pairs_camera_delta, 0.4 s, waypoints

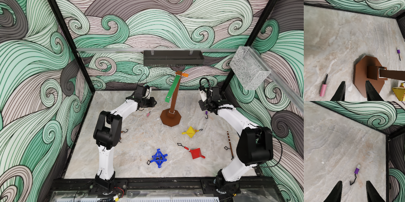R 357 9 927, 14 -7 99, 92 -37 -15, 38. L 11 14 977, 53 5 85, 85 -10 -52, 34. Camera 876, 1 -65 -76

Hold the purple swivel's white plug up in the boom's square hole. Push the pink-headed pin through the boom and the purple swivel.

R: position x=+46 y=+40 z=+63 rotation rx=-18.1 ry=+2.6 rz=+28.4 grip=-1 | L: position x=-36 y=+55 z=+17 rotation rx=+3.5 ry=-15.2 rz=+22.3 grip=-1
